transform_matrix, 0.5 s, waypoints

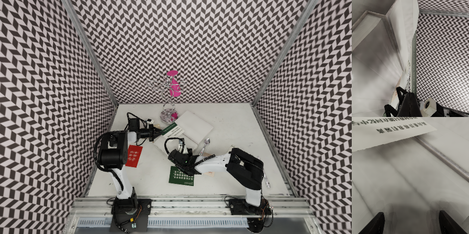R 294 36 47, 79 8 -61, 14 -99 4, 65. L 399 159 103, 24 -95 -22, 15 -18 97, 1. Camera -108 61 881, 63 1 -78, 0 -100 -1
right matrix: 0.599 0.136 0.789 0.294 0.118 -0.990 0.082 0.036 0.792 0.044 -0.609 0.047; gripper: 0.065
left matrix: 0.959 0.153 0.239 0.399 0.266 -0.184 -0.946 0.159 -0.101 0.971 -0.217 0.103; gripper: 0.001

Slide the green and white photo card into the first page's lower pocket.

right matrix: 0.614 0.120 0.780 0.294 0.148 -0.988 0.036 0.024 0.775 0.093 -0.625 0.025
left matrix: 0.952 0.173 0.253 0.403 0.279 -0.155 -0.948 0.154 -0.124 0.973 -0.196 0.097; gripper: 0.000
